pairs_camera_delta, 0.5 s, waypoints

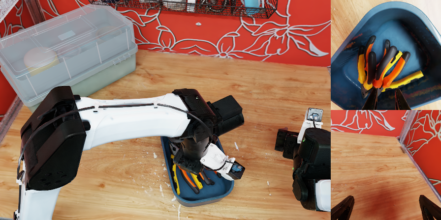R 391 68 753, 41 -42 81, 91 16 -38, 95. L 79 135 697, 11 53 84, -51 76 -41, 27. Camera 724, 1 -63 -78

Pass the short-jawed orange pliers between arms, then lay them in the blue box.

R: position x=+0 y=+0 z=+0 | L: position x=+21 y=+12 z=-10 rotation rx=-0.7 ry=+13.0 rz=+20.9 grip=+1
